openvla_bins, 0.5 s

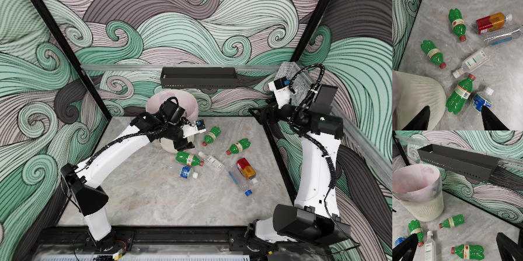R 246 -96 584, -53 -36 76, 82 -43 37, 94. L -23 41 670, 53 27 81, 23 87 -44, 66. Camera 801, 0 -65 -76

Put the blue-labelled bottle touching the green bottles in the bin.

128 128 128 128 128 128 255 124 172 160 111 135 196 181
